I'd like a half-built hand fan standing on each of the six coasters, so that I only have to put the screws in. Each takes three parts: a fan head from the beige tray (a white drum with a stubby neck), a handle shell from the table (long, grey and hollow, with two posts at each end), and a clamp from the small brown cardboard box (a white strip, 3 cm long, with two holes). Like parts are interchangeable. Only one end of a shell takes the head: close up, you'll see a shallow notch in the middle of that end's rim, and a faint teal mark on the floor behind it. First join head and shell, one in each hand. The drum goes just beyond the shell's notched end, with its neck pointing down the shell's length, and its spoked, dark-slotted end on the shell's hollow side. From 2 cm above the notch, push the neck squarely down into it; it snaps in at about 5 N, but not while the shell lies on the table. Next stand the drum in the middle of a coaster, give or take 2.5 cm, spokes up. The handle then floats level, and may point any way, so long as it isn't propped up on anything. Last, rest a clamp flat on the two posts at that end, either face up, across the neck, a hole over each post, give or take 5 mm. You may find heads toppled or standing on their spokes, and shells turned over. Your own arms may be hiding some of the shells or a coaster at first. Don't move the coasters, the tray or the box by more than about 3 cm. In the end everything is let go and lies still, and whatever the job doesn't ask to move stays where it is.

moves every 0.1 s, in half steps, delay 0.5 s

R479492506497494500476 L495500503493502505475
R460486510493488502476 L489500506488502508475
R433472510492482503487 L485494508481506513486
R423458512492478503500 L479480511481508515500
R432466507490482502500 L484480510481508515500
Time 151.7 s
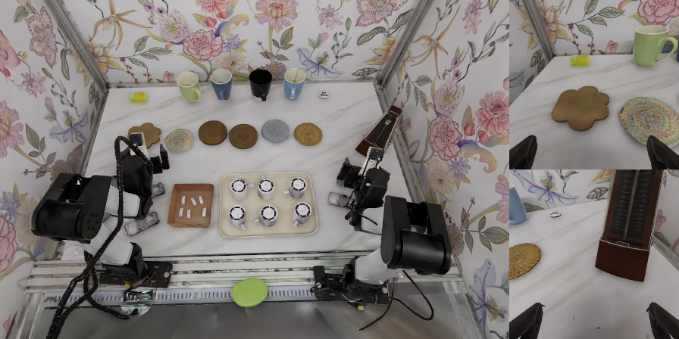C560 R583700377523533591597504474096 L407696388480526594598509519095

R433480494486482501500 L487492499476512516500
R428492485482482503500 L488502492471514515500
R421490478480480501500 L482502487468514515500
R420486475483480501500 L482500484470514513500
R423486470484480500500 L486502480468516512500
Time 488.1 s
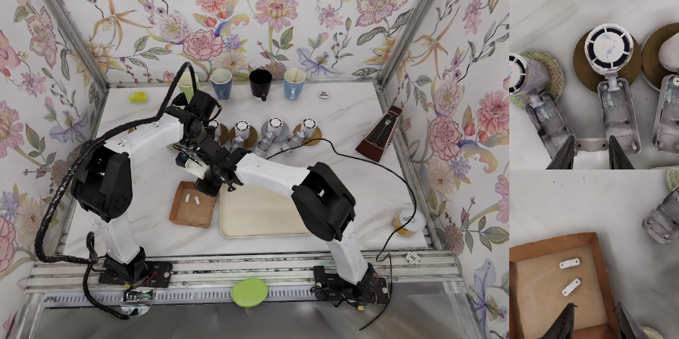C560 R454705357449583520535498594039 L453696395497590543600506494027

L502494501
R503502497
hold
hold
hold
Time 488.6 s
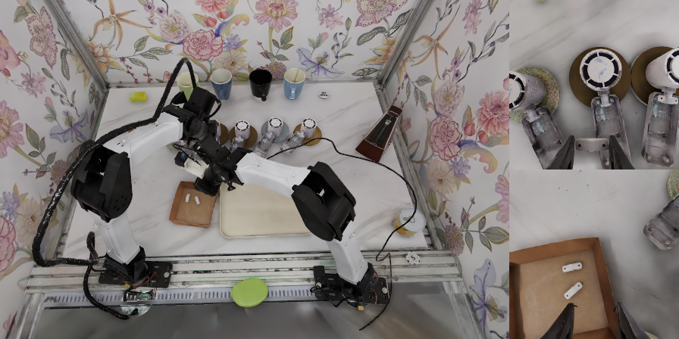C560 R453704357446582520533499594039 L455693399501587549600502494027

hold
R500496500
R500496500
R500496500
R500496500
R500496500
R500496500
R500496500
R500496500
R500496500
R494498498500498500500 L490490502502492501490
R486500495501494498500 L480484504502486501490
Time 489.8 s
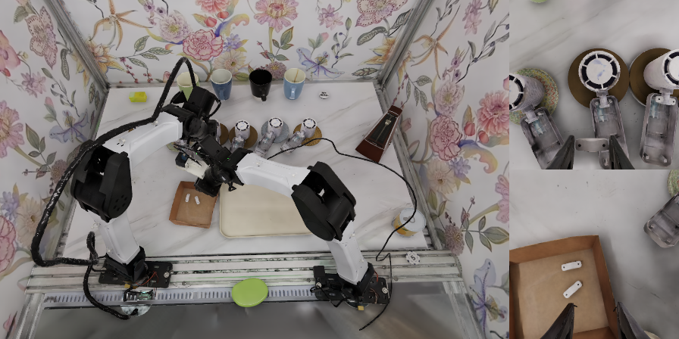C560 R454705357447582520533499594039 L455693399502587549600501494027

R475502492501490498500 L462474507503474503490
R468504494503486500500 L447466506503464503490
R458512487501482498500 L435472504505454504490
R456528480500478497500 L426480502505450504490
R466538481495482496500 L445494499502462504490
R472542478494482495500 L449508498500464506490
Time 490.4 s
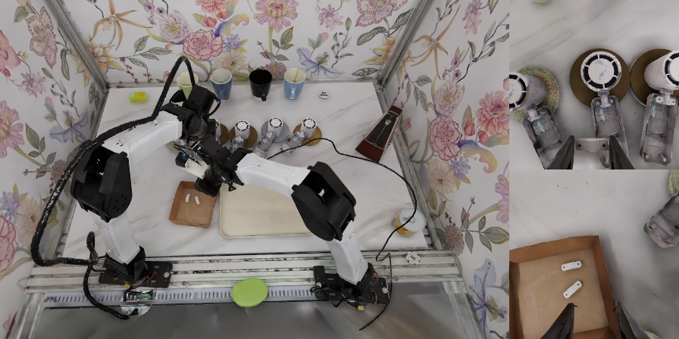C560 R454704357447582520533499594039 L455692399501587549600501496028

R472536481495482496500 L454516497503466505490
R468530482495482496500 L456520499503468505490
R470530482495484496500 L459524498503472505490
R476530482495486496500 L463530494500476506490
R482534481495488496500 L468532494500478506490
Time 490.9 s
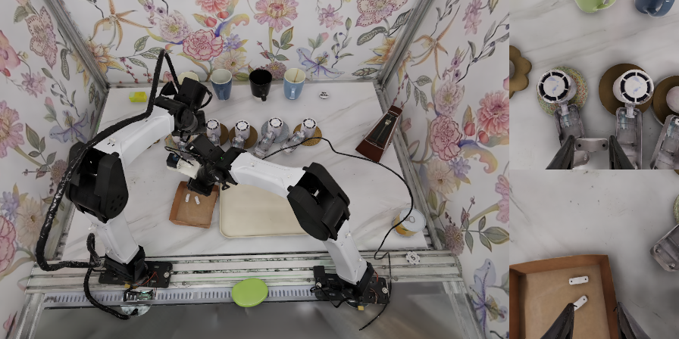C560 R448703356444581518526497597039 L445687401489586550598502519028

R483534483495488496500 L473530495502480504490
R482532484495488496500 L471528496502482504490
R481532486495488496500 L471530496500482506490
R481530486495490496500 L473528498500482506490
R483530485495492496500 L479524497500486506490
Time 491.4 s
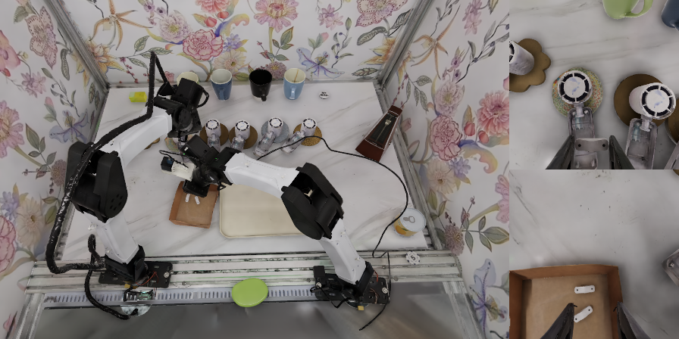C560 R444703355442580515520496598039 L439688401481585550594502533028

R488530487495492496500 L483526495500490506490
R489530488495494496500 L487526494498492506490
R491530489495494496500 L487526494498494506490
R491530492495494496500 L488522495498494506490
R491530492495494496500 L488522495498496506490
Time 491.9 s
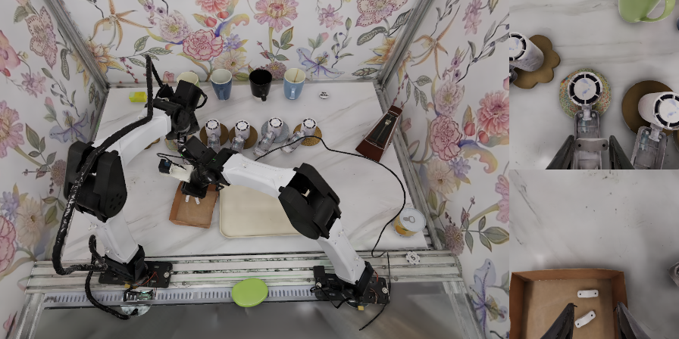C560 R442704354442580513516496599039 L436689401477584549591501540028

R492526491495496496500 L491520495498496506490
R497516492495496496500 L494516498
R497502495 L497510500
R497494500 L500510500
L501510498
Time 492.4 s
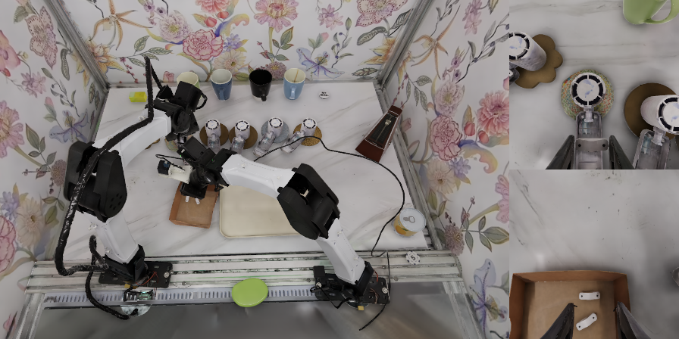C560 R442705354442581512515496599039 L435690401476583549591502542028

L501510498
L501510498
L503506500
hold
hold
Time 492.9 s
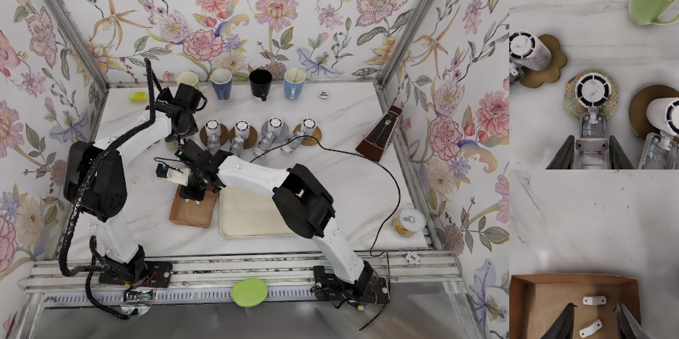C560 R441708352443582509513498599039 L434691400473583549590503544028

hold
hold
R500516503502500501506
R499528504502500504506
R499530504
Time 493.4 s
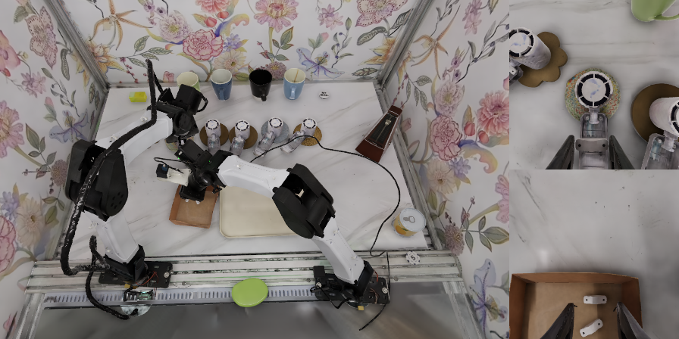C560 R441708352443582509512498599039 L434692400473583548590504544028

R502540501
R501540498
R501538498
R501536498
R501528498
R503526497
R505526497
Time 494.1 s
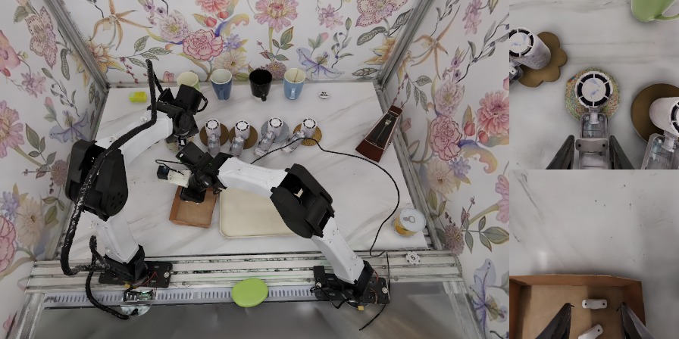C560 R440711352442581509512498599044 L434692400473583548590504544028

R507530495498500499500
R507530495
R505524497
R505518497
R505516497
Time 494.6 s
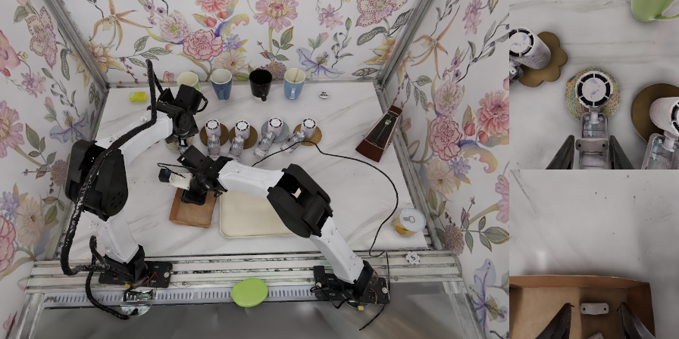C560 R440715352442581509512497599044 L434692400473583548590504544028

R504516495
R504516495
R505512497
R501506498
hold
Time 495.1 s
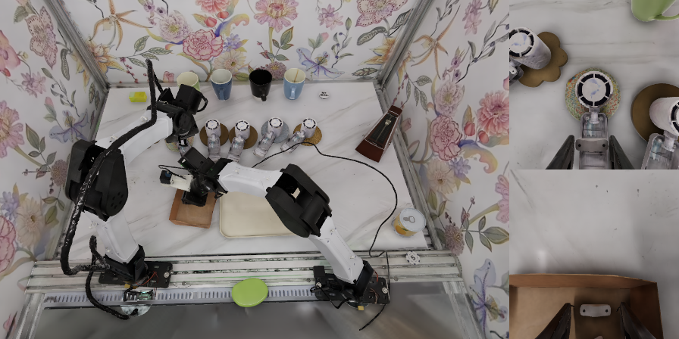C560 R441717352443581509512498599044 L434692400473583548590504544028

hold
hold
hold
R503502500500500500460
R503502500500500500460
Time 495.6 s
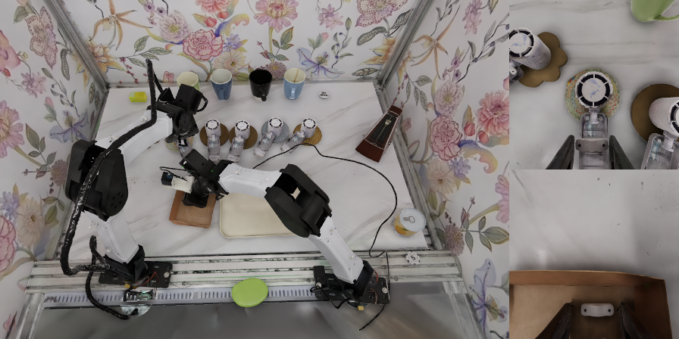C560 R441718352443581509512498599044 L434692400473583548590504544028

R503502500500500500474
R503500500500500497473
R503500500500500497473
hold
hold
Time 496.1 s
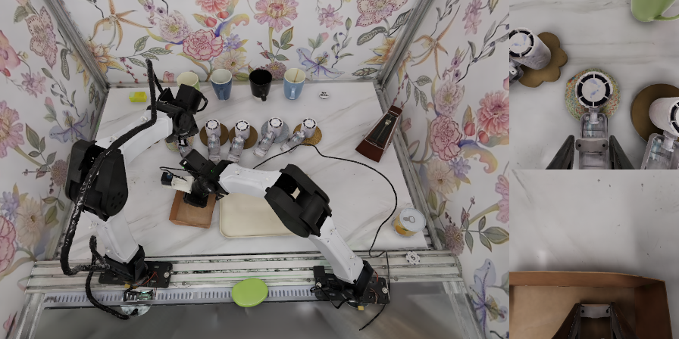C560 R441718352442581509512498599027 L434692400473583548590504544028

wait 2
R502476501 L499502502
R502452501 L497502503
R509426505501508498490 L496502505
R512400511502514501490 L496502505
R514396512505516504490 L495504506
R528388522506530505490 L493504508
R546392530508542507490 L491504511500498500490
R564410533506554505490 L491504513
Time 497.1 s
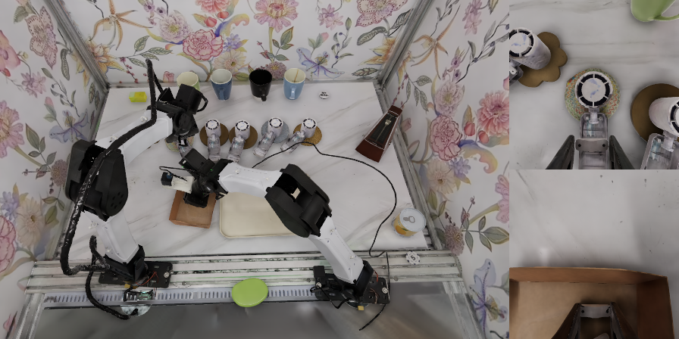C560 R442718351445583507512499599027 L434692400473583548590504544028

R580432533503560503490 L491502513
R583448536503564503490 L491502511
R582452534505564504490 L489502512
R580450536506564508490 L494504510
R578444539509566511490 L495506509
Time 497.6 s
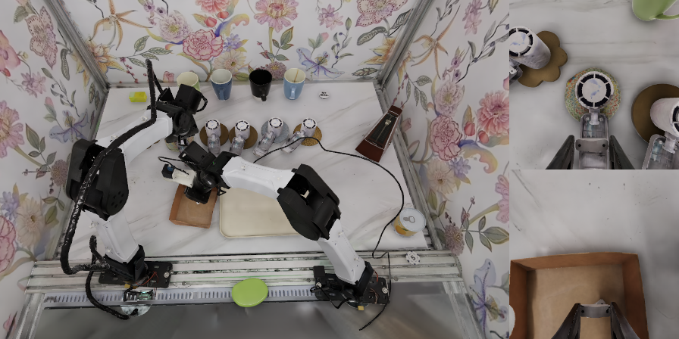C560 R447707351448585512523500597027 L433693401473584547590504544028

R574444546512566513490 L500506503
R571446552517566515490 L503506500
R570454559517566515490 L504508495501502498490
R569456566518566513490 L507510492
R567458578519566514490 L506516490
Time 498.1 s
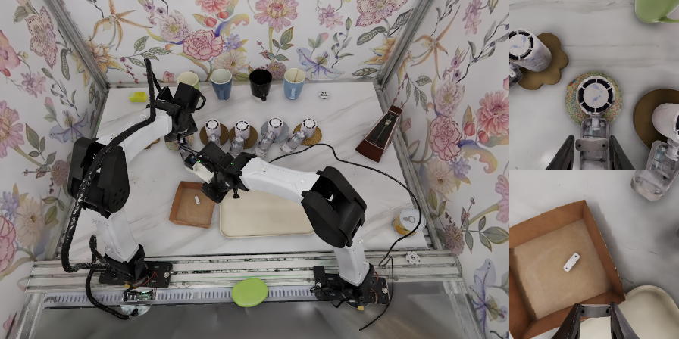C560 R464704353460588526553500585027 L432693402472584547589504545028

R566458585521566513490 L505518488
R563462592521562513490 L505518488
R557462598520558510490 L504518493501502498490
R543466588520548510490 L501516493
R534472594519544509490 L501514496
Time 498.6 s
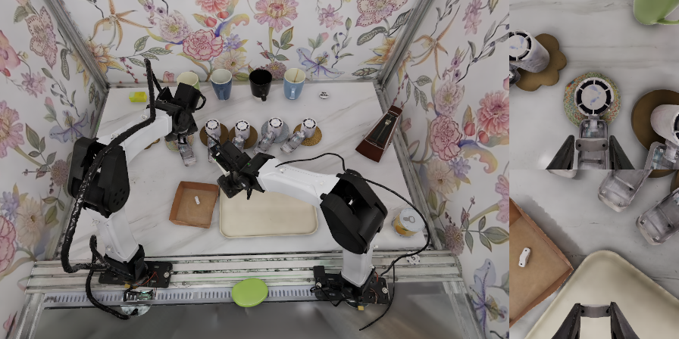C560 R479703360472587540579497561027 L432693402473584548589503545028

R533482596516544506490 L501512496
R535484603516544503490 L500514497
R544484605514548502490 L498518496
R550484600513548501490 L498520496
R548482585513544501490 L498520496
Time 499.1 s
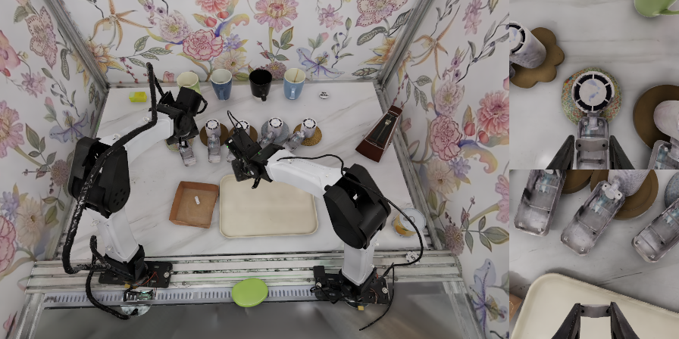C560 R490701373486585551594496533027 L433696401473584547590504544028

R552482583511548499490 L498522496
R555480583508554499490 L497526497
R543478567510544501490 L498524496
R545474555508546499490 L498526496
R547470544505550497490 L497526495
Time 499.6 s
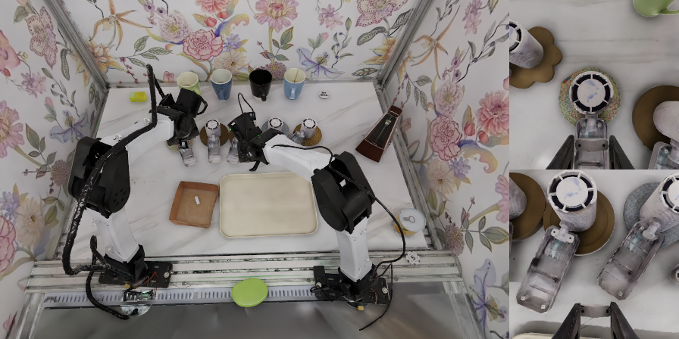C560 R496703390498583556599495510027 L433697402474583548590502544028

R544464550507558498490 L495528496
R553468546507562498490 L495530496
R554480523504550495490 L497526495
R549500511502536494490 L495522493
R540512503502524494490 L495520493
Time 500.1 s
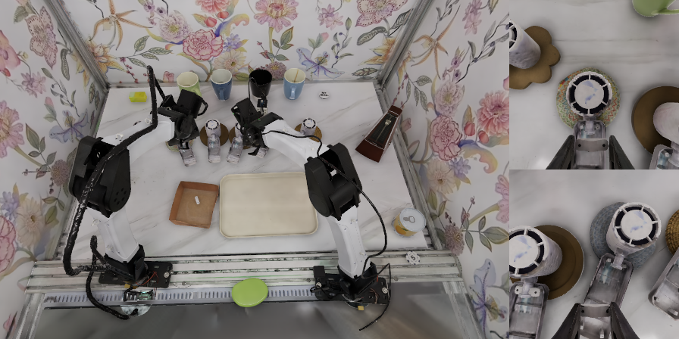C560 R503702403512583555599495486027 L434699402474583549590502544028

R529514509505518494490 L495518493
R525514514507514495490 L495520493
R526516515508514494490 L495520493
R525516517510512495490 L495516493
R524514518510512495490 L497512497
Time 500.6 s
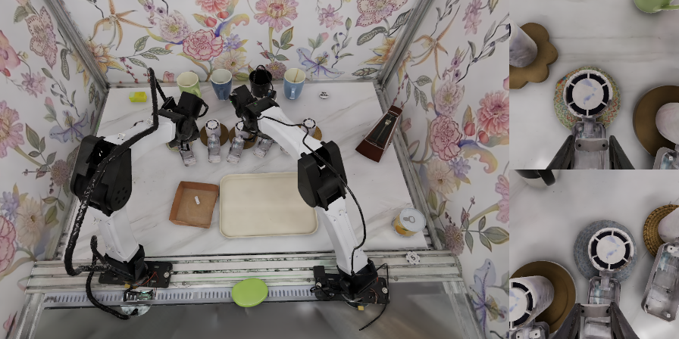C560 R507700409524583551592496462027 L434701402474583549590502544028

R521514521511512496490 L497512497
R518506521511512496490 L497510497
R518502519510510498490 L497508497
R518498519510510498490 L497504500
R517496517510510498490
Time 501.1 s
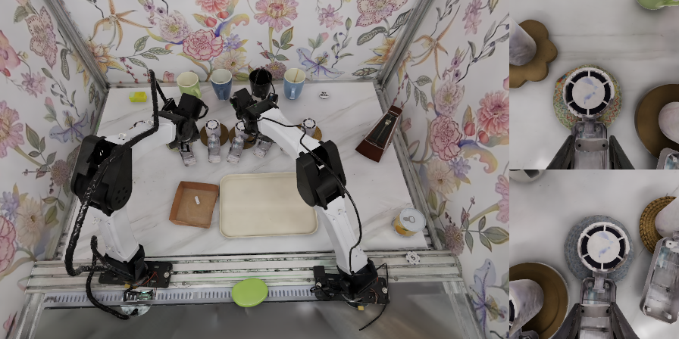C560 R509704409527583549591494459027 L434702402474583549590502544028

R517496517510510498490
R515494516510508498490
R514494515508508497490
R511496509507506498490
R506498505
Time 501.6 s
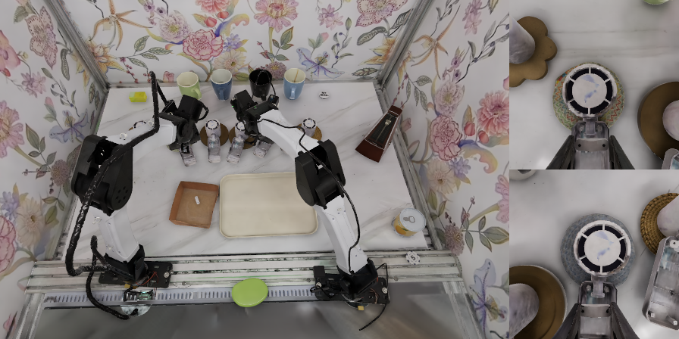C560 R509706409528583548590494458027 L433703402474584548590503543028

hold
hold
hold
hold
hold
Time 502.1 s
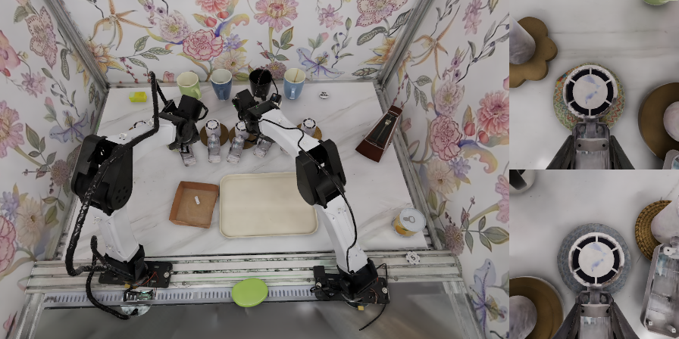C560 R511705411530581550589495454027 L433703402474584548590503544028

R500506497 L499506502501500498490
R500512497 L499512502504502498490
R498514499498500499490 L497518503
R499510502 L497518503506502500490
R497510503 L499512507507502498490
R497510503 L501508508507502498490
R497512503 L501506508507502498490
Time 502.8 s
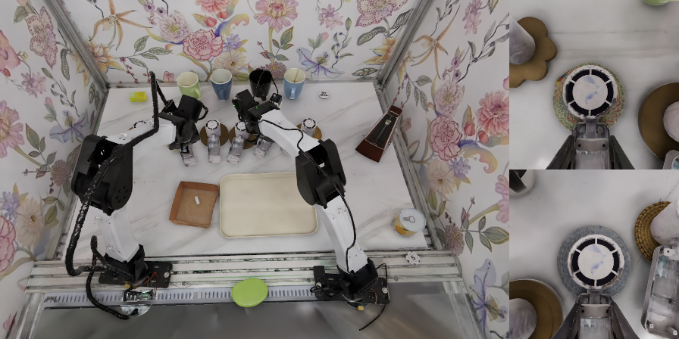C560 R512706412531580551588495453027 L433704402474584549590502544028

R499514502498500499490 L502504507507502498490
R499510502 L502504504
R500508500 L502500504
L502496504
L502496504
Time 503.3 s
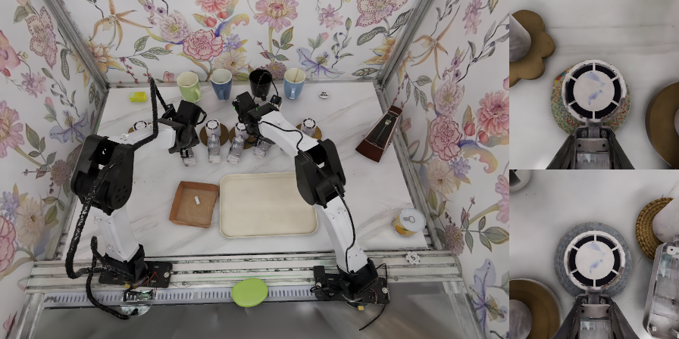C560 R512708412531580551588495453027 L432707402475583550590501543028

hold
hold
hold
hold
hold
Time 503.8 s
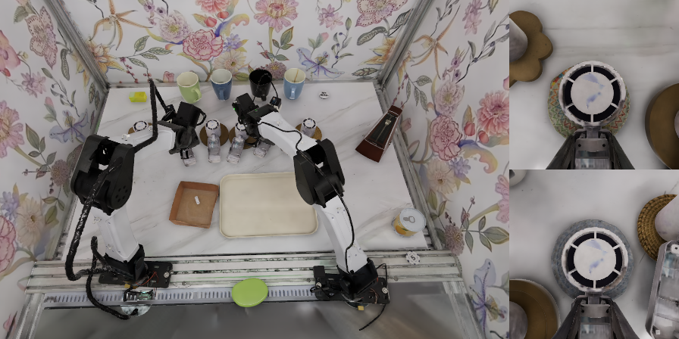C560 R512709411532581550588494453027 L432708402476582552591500542028

R499498502500500500514 L500498500500500500514
R499498502500500500513 L500498500500500500513
R499498502500500500512 L500498500500500500512
hold
R499494502
R499494502
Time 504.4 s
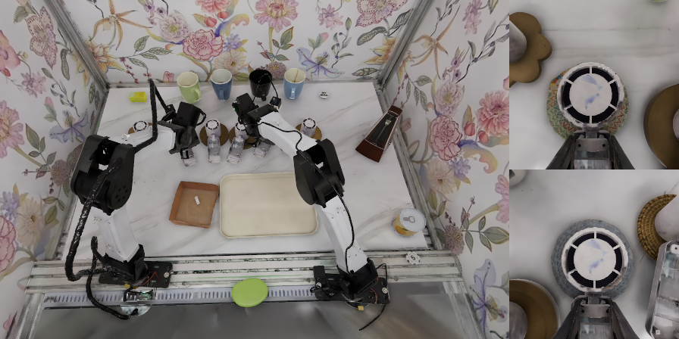C560 R512709412532581550588494453028 L432708402476582552591500542028

hold
hold
hold
hold
hold
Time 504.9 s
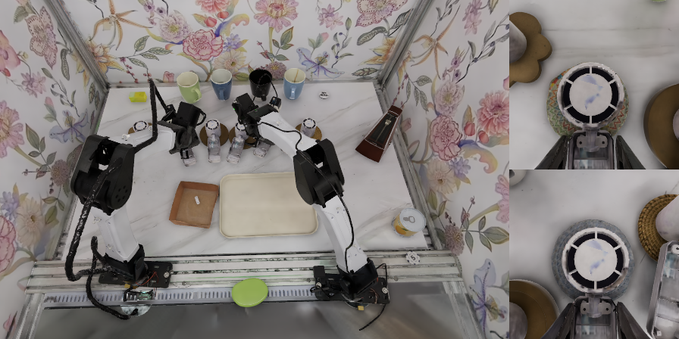C560 R512709412532581550588494453039 L432708402476582552591500542040

hold
R498488499 L503476497500500503496
R496478499 L504454493
R494462498500502503500 L509430481498508506500
R494454495 L514408472498516506500
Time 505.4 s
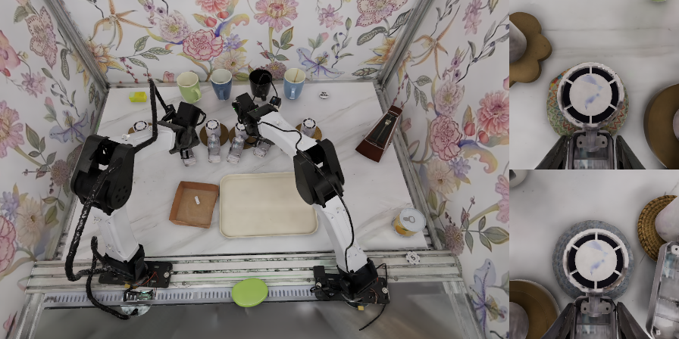C560 R512709412532581550588494453039 L432708402476582552591500542040

R499450483496502502500 L517422462495528506500
R501448472493502502500 L520450456488538505500
R510448453488500505500 L519486451482546505500
R517444438484498510500 L520512443478552504500
R522440423482496514500 L522520439479554503500
R524434415481496518500 L523516443483556501500
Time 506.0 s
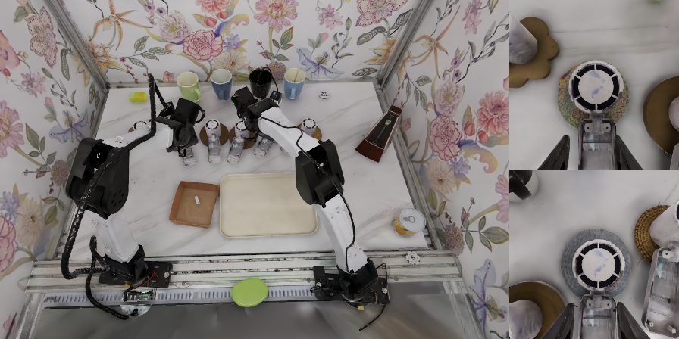C560 R511702413531580551588496452039 L432702399476583550592503539036

R527438415484496521500 L524508449487556499500
R527452415482496521500 L524504452490556496500
R525466410480496520500 L527504452491556495500
R523470411482496521500 L528504450494558495500
R521474407482496521500 L529504449495558493500
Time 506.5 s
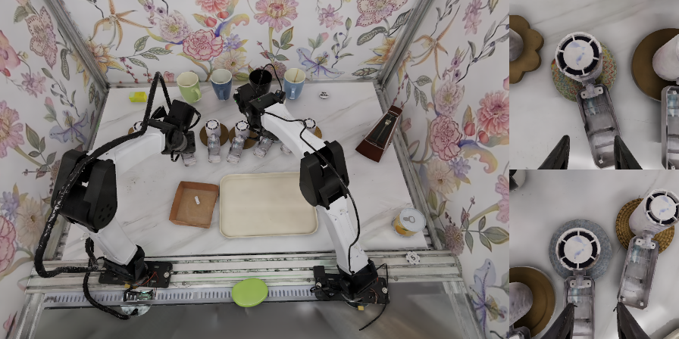C560 R514697405531584544588492452039 L435700390488588546599508512036

R521474407482496521500 L529504449498558493500
R520474408483496522500 L528502450499558492500
R520480408483496522500 L529500451501558490500
R521484404482496521500 L531498453504558490500
R518488404482496521500 L534500450505558488500
